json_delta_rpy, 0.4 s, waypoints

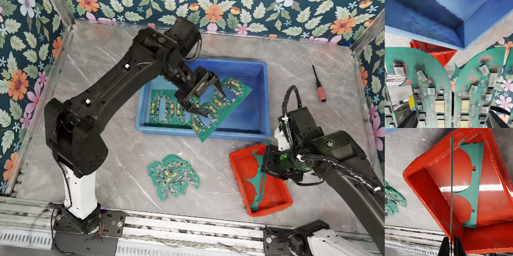R 177 -178 135, 3 28 -96, -16 -95 -28, 2. L 320 -16 212, -21 -71 -67, 70 -59 41, 68. Camera -10 16 824, 38 2 -92, 10 -99 2

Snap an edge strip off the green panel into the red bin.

{"right": {"position": {"x": -6.4, "y": -7.1, "z": -9.9}, "rotation": {"roll": -2.9, "pitch": 0.5, "yaw": -0.6}, "grip": 0.00}, "left": {"position": {"x": 1.9, "y": 3.0, "z": -6.0}, "rotation": {"roll": 10.7, "pitch": 16.8, "yaw": 20.8}, "grip": 0.68}}
